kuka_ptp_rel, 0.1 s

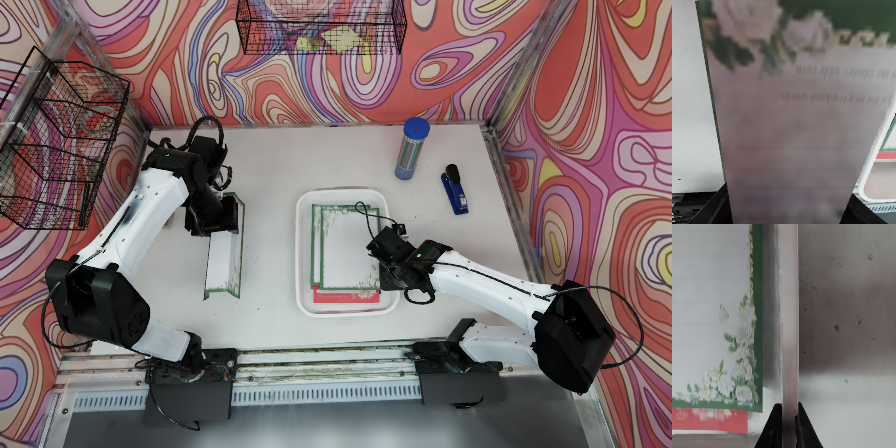R joints 45 70 38 -46 13 42, 183 -175 68, 30 -1 -95, 1 -100 1, 10. L joints -15 89 80 -79 3 -20, 265 223 175, 2 -8 -100, 9 -99 8, 51. Camera -128 -10 900, 49 -3 -87, -3 -100 1

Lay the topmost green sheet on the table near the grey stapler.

R: GRIP(3.2)
L: PTP_REL {A1 6.29, A2 -0.98, A3 -1.31, A4 0.13, A5 -0.80, A6 6.41}
L: GRIP(45.1)
